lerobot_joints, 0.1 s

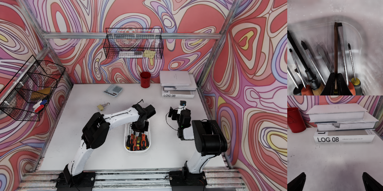R joints 1 99 25 54 3 3, 412 -306 92, 94 -4 -33, -6 -100 -5, 92. L joints -53 131 105 -62 -2 -42, 278 -47 29, 5 0 -100, -16 -99 -1, 4. Camera -122 -57 883, 64 -1 -77, -1 -100 0
{"right_j1.pos": 0.7, "right_j2.pos": 98.7, "right_j3.pos": 24.6, "right_j4.pos": 54.3, "right_j5.pos": 2.7, "right_j6.pos": 3.5, "right_grip.pos": 100, "left_j1.pos": -52.7, "left_j2.pos": 130.9, "left_j3.pos": 104.9, "left_j4.pos": -62.5, "left_j5.pos": -1.9, "left_j6.pos": -42.0, "left_grip.pos": 5}

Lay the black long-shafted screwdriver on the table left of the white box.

{"right_j1.pos": 0.7, "right_j2.pos": 98.7, "right_j3.pos": 24.6, "right_j4.pos": 54.3, "right_j5.pos": 2.7, "right_j6.pos": 3.5, "right_grip.pos": 100, "left_j1.pos": -52.6, "left_j2.pos": 128.9, "left_j3.pos": 108.4, "left_j4.pos": -67.8, "left_j5.pos": -2.3, "left_j6.pos": -42.4, "left_grip.pos": 0}
